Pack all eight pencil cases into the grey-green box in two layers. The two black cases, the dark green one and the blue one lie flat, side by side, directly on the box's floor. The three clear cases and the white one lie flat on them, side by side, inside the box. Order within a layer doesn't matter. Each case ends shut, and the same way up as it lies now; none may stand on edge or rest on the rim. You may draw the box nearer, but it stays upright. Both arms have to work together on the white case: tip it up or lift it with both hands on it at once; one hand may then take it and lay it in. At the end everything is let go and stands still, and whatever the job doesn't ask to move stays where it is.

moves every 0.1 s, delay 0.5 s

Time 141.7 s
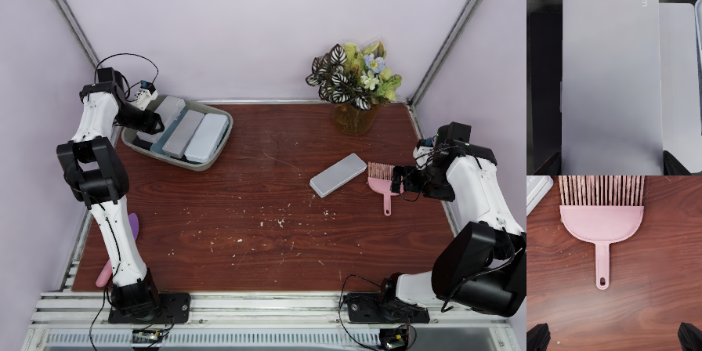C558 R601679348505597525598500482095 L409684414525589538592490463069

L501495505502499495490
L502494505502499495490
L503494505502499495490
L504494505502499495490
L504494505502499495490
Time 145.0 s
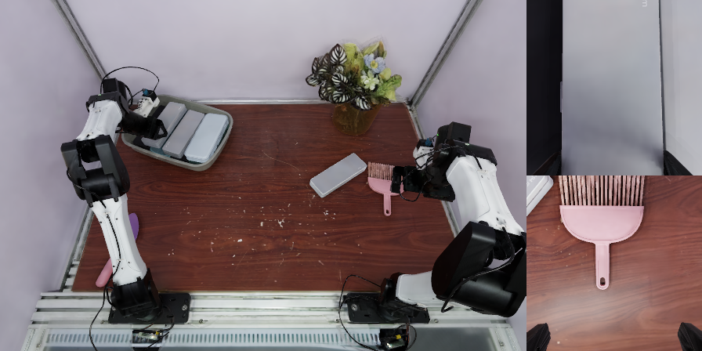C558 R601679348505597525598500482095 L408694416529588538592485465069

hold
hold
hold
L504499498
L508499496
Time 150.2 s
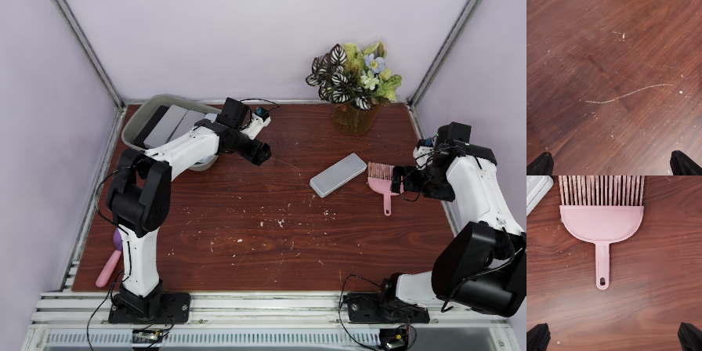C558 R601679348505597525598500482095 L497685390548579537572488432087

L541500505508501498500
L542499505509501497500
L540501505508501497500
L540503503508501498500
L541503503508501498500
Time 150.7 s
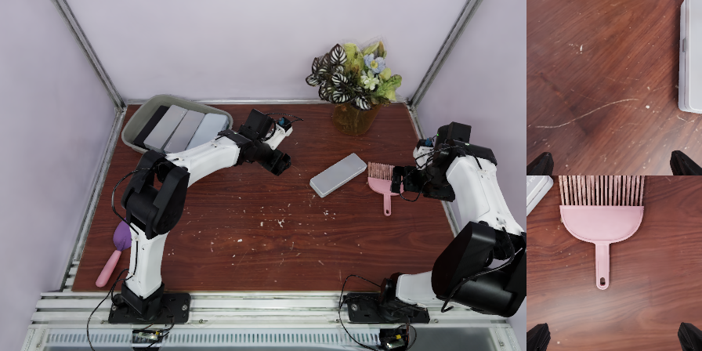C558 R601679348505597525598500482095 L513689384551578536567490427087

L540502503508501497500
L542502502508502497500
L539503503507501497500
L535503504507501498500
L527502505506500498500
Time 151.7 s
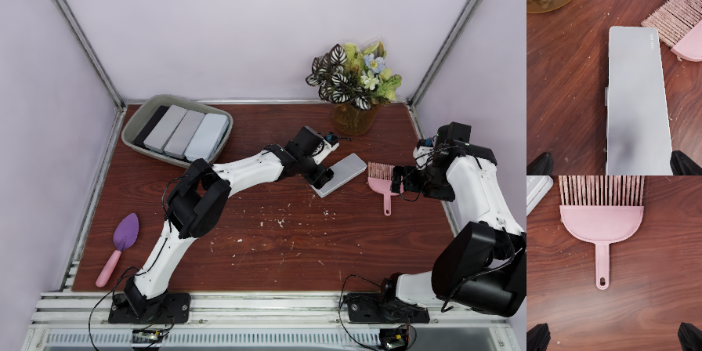C558 R601679348505597525598500482095 L545693377559573535557493418087

L509502506504498499500
L509503506504498499500
L510503506504499500500
L509503506504499500500
L506503507504498500500
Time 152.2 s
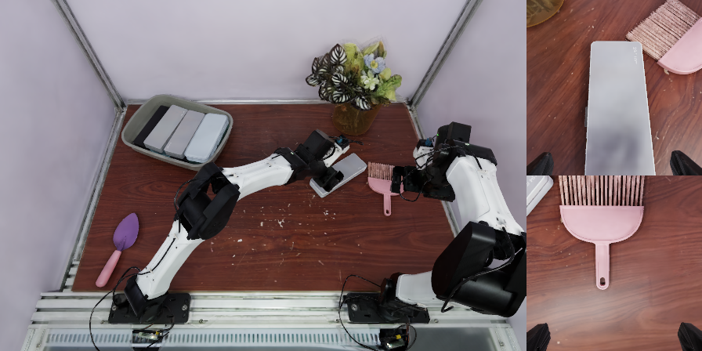C558 R601679348505597525598500482095 L552693376561571535555495417087

L502503506503498500500
L501504507503498500500
L500504507503498500500
L500504508503498500500
L500504508503498500500
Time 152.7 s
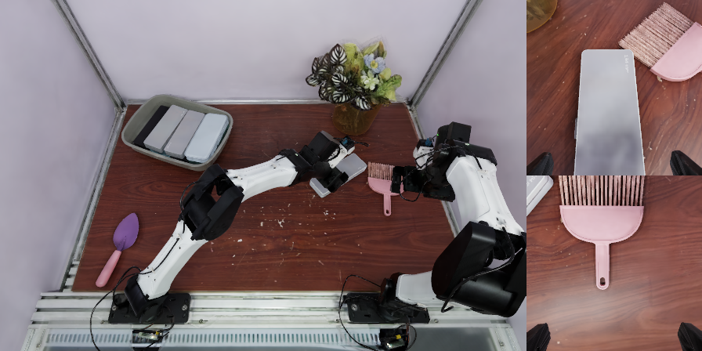C558 R601679348505597525598500482095 L556693375562570535554495416087

L501503507503498500500
L501501506503498500500
L501497505
L502495503
L502495501
L502497500
L501498499
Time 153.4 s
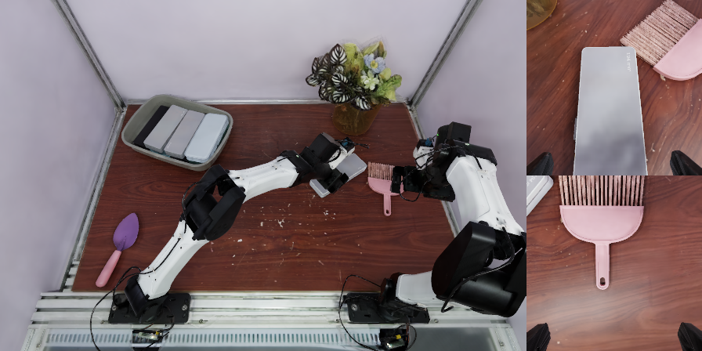C558 R601679348505597525598500482095 L556695375561571537555496416087

hold
hold
hold
L501508499
L502515499
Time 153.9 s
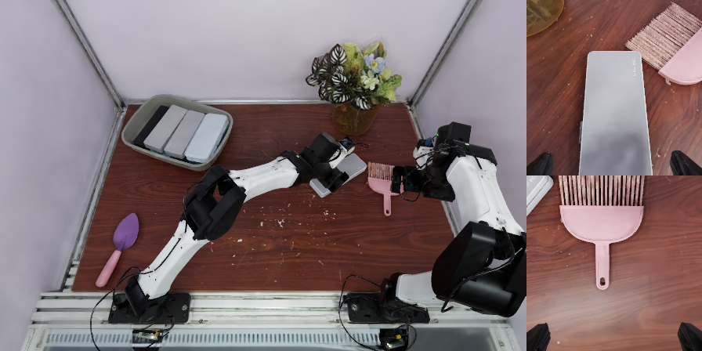C558 R601679348505597525598500482095 L556695377561569539556498417087

L501520499500501499500
L500521499
L498523498
L497522498
L496523497
L496524496498500502500
L495525497498500502500
L495525497498500503500
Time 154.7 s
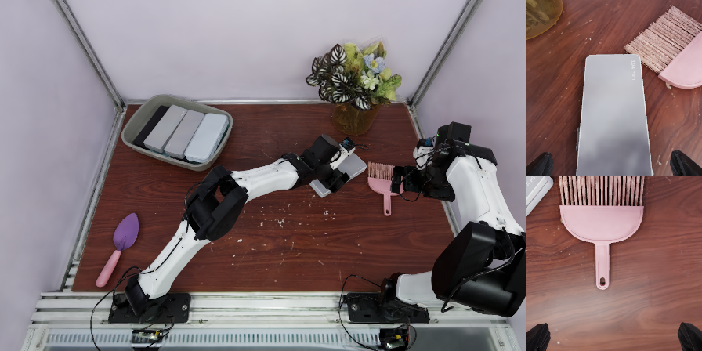C558 R601679348505597525598500482095 L558696377562567540556498417087

L495523496498500503500
L495520496498500502500
L495517496498500502500
L495515496498500502500
L495514497498500502500
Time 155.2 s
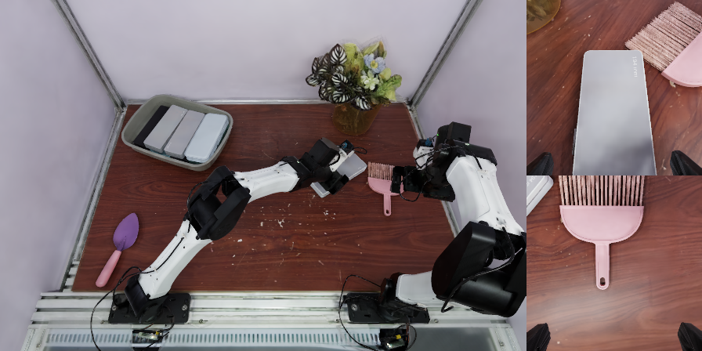C558 R601679348505597525598500482095 L558700377563567540556498417087

L495514496498500503500
L495514496498500503500
L495513497498500503500
L496511497
L498507498
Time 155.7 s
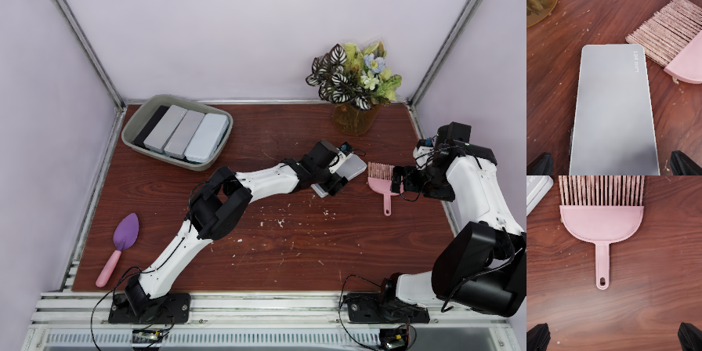C558 R601679348505597525598500482095 L558701377563567540556498417087

L499503499
hold
hold
hold
L500499500500500500462
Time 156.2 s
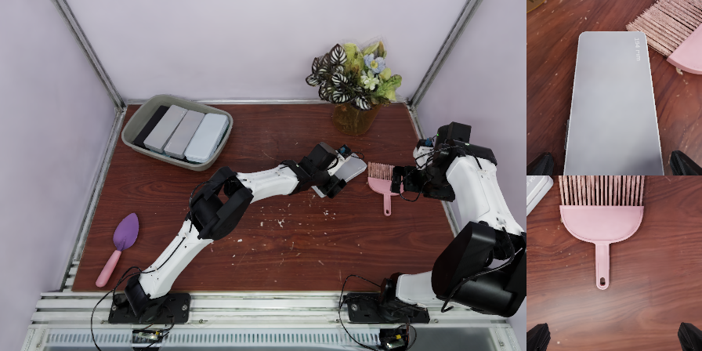C558 R601679348505597525598500482095 L557705377561568539556498417087

L500499500500500500462
L500499500500500500479
L500499500500500500482
L500499500500500500482
L500499500500500500482
L499487500
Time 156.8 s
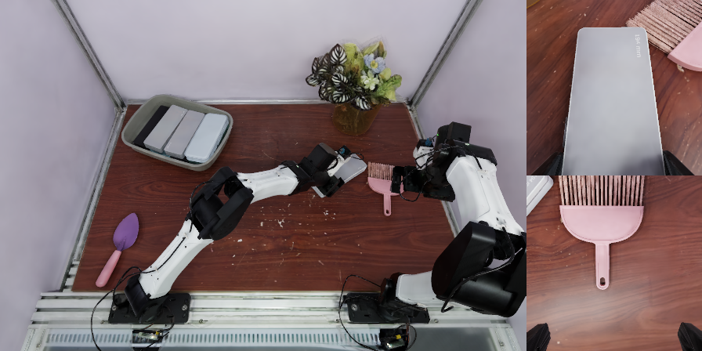C558 R601679348505597525598500482095 L557705376561569539556498417070

L498474500
L485468504500499500490
L472463508500497500490
L466461511501497499490
L460460517502496498490
L459460521504496496490
L462461518504497496490
L465459517505497495490
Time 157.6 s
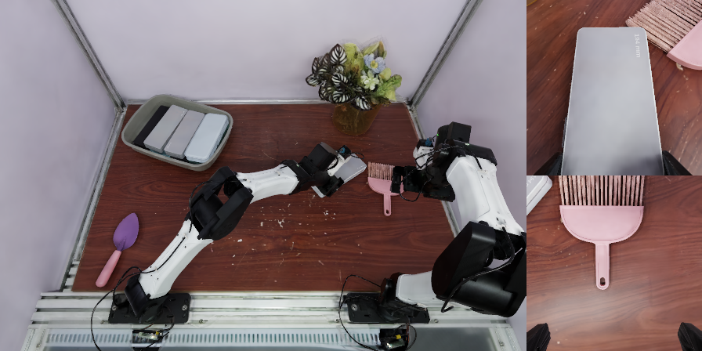C558 R601679348505597525598500482095 L556704376560570538556498417068

L467456518507498494490
L468456518507498493490
L467456520508498493490
L466456521508498493490
L468457519508498493490
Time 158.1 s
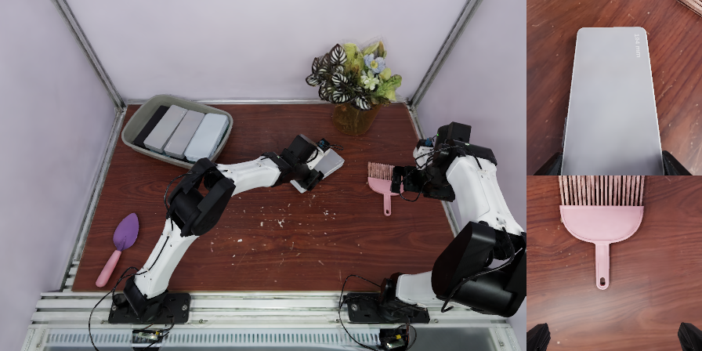C558 R601679348505597525598500482095 L538702380553575540562498422068

L467458519508498493490
L467458519508499493490
L468459518508499494490
L467459519508499494490
L466460518508499494490
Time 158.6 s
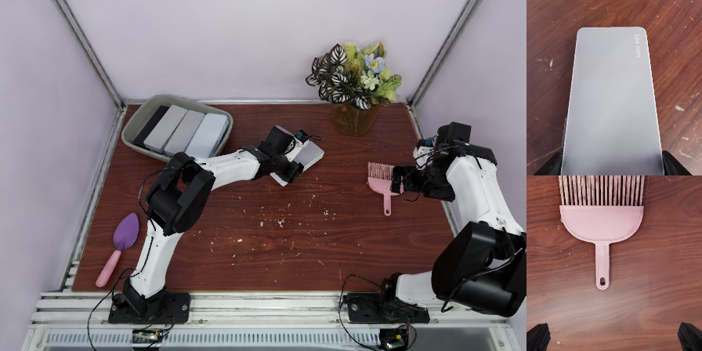C558 R601679348505597525598500482095 L522698385549575543567499426068

L466462516507499495490
L464463516507499495490
L464463515507499496490
L465465513506499496490
L464466512506499497490
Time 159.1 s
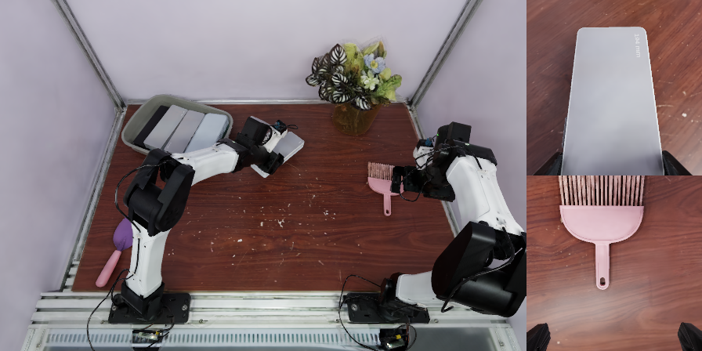C558 R601679348505597525598500482095 L506694391547575547572499430068

L463468512506499497490
L463469511506499497490
L462469511506499497490
L462469511506499497490
L464470510506500498490
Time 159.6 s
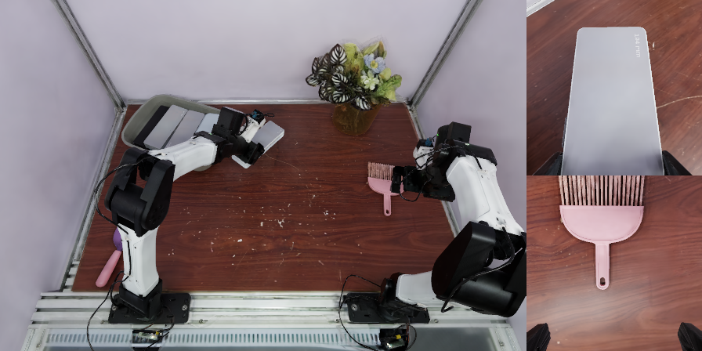C558 R601679348505597525598500482095 L491689397544573552576500435068

L463470510506500498490
L462470511506500498490
L464469512506500498490
L464467514507499498490
L464465516508500498490
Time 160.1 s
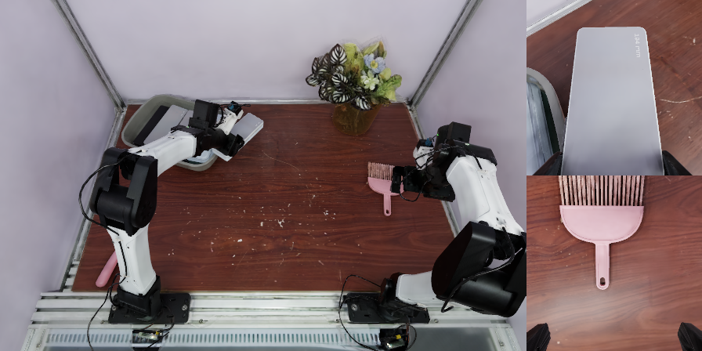C558 R601679348505597525598500482095 L476687402541573555580501440068

L466466517508500497490
L464470517508500498490
L463475517507499498490
L465480516506500499490
L464484517505500499490
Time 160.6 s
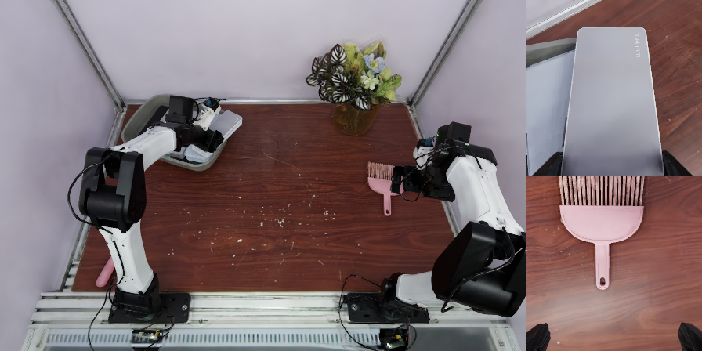C558 R601679348505597525598500482095 L457686406536574557584501445068

L463489517504500499490
L464490516504500499490
L463490515504499499490
L463489516505499499490
L464488516505500499490
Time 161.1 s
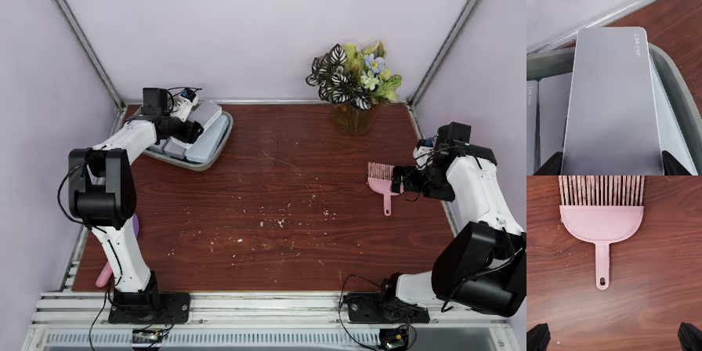C558 R601679348505597525598500482095 L441682412533572562587503451068

L463488517505500499490
L461489517504499499490
L463489516504499499490
L464489514504500499490
L467490513504500499490
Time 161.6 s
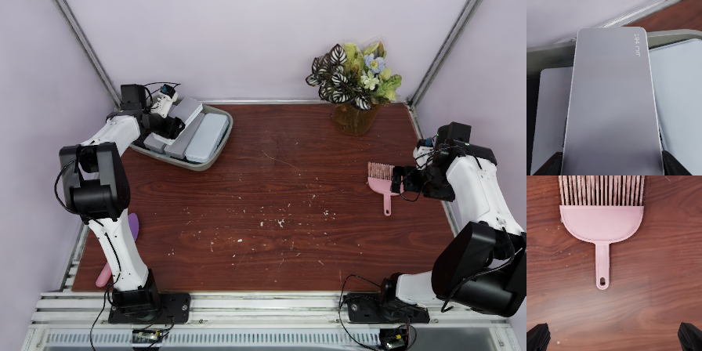C558 R601679348505597525598500482095 L424683417528572564590504456068

L471489512504501499490
L476489510504501499490
L486489507504502499490
L491492506504502499490
L493494506504502499490
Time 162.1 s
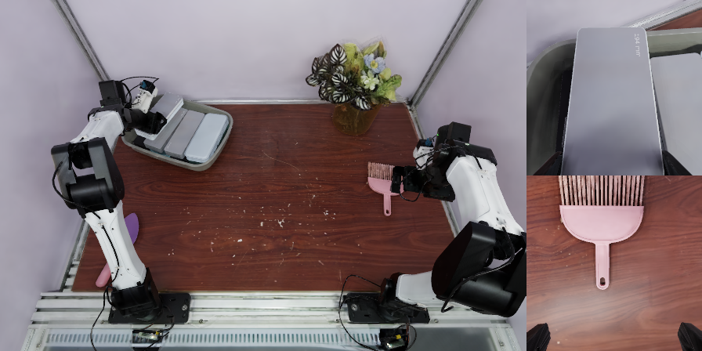C558 R601679348505597525598500482095 L410684422524571566592505461068

L493495507504502499490
L491495507505502499490
L490492508505502499490
L491491508506502499490
L491490509506502500490
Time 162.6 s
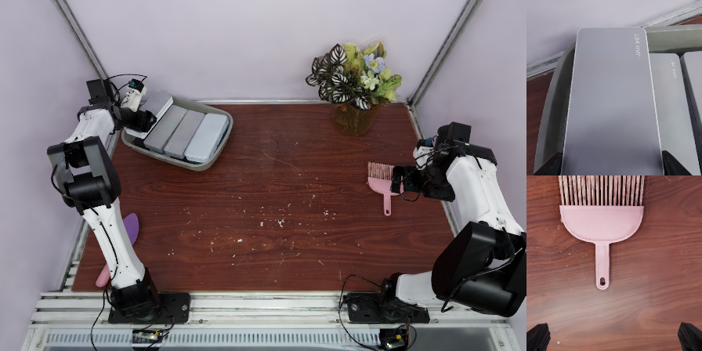C558 R601679348505597525598500482095 L400685425522572566593505464068

L493489508506502500490
L495488509507502500490
L496486508507502500490
L496486508507502500490
L496486507506502500490
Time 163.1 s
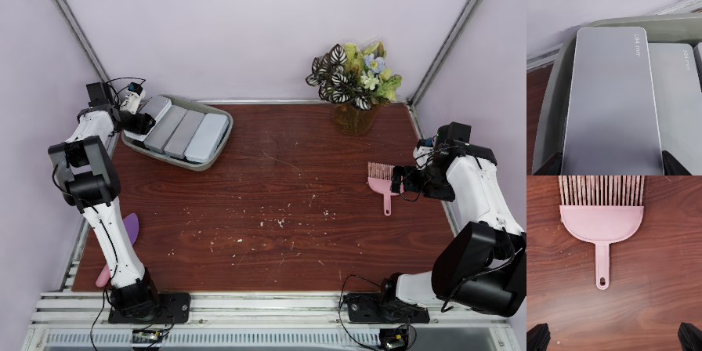C558 R601679348505597525598500482095 L398689425522573565593504465068

L496487507506502500490
L496488506505502500490
L498489506505502500490
L500492504503501500490
L501496502
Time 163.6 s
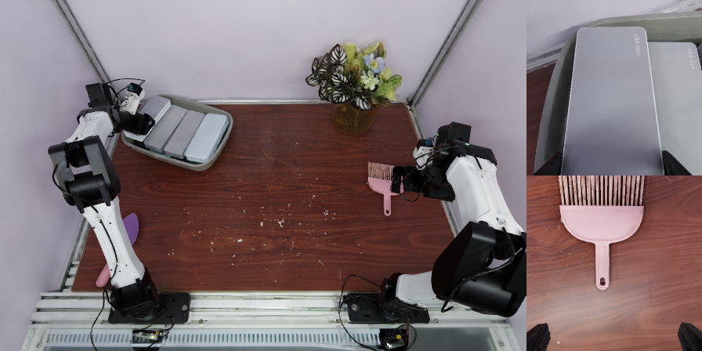C558 R601679348505597525598500482095 L397689426522572566593504465068

hold
hold
hold
hold
hold
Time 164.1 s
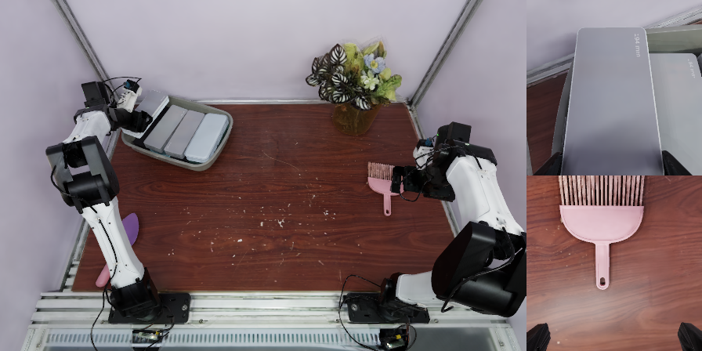C558 R601679348505597525598500482095 L396687427523569569593506463068

L499505500
L498509500
L498509500
L498508500
L498506500
L498504500
L498504499
L498504499
L499508499
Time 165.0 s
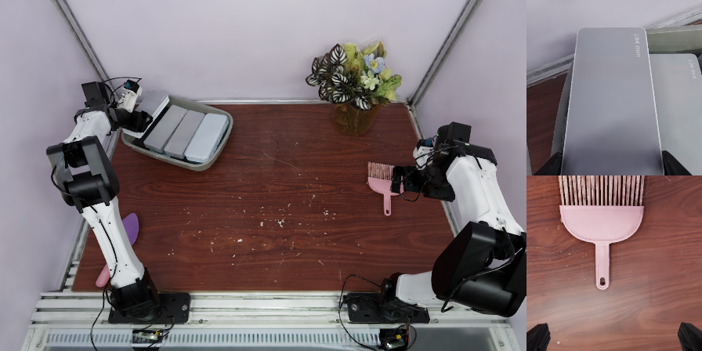C558 R601679348505597525598500482095 L396687428523569569593506463068

L499512498
L501514498
L501516497
L501513497
L501512498
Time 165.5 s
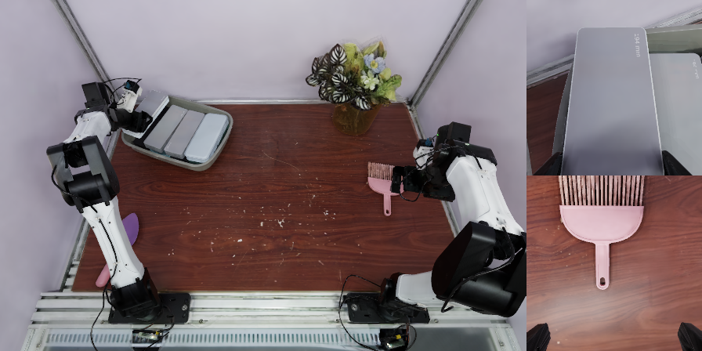C558 R601679348505597525598500482095 L395687428523569569593506463068

L501511498
L501512498
L501511497
L501509497
L501506497
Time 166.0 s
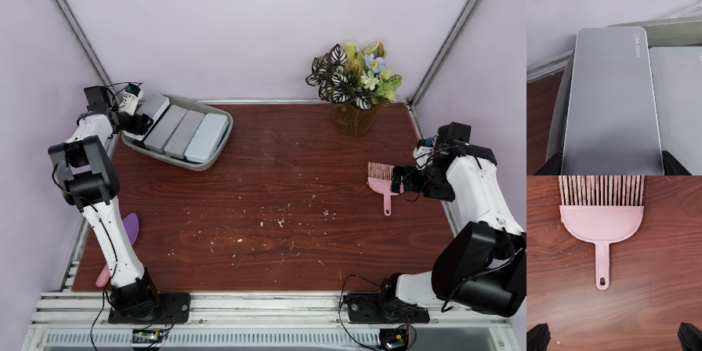C558 R601679348505597525598500482095 L395691428523569569593506464068

L501505497
L501505497
L501505497
L501504497
L501502498
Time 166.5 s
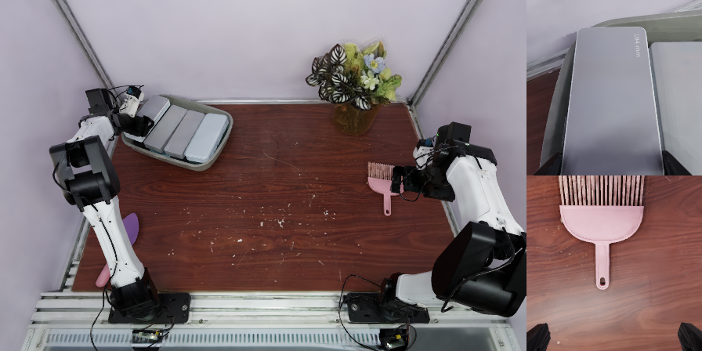C558 R601679348505597525598500482095 L395693428523568569593506464068

hold
hold
hold
hold
L500499500499500500514
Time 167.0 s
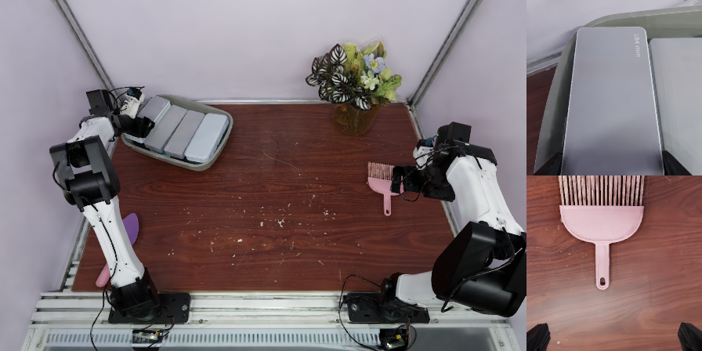C558 R601679348505597525598500482095 L395694428523569569593506463068

L500499500499500500510
L500499500499500500508
hold
hold
hold
L500488500
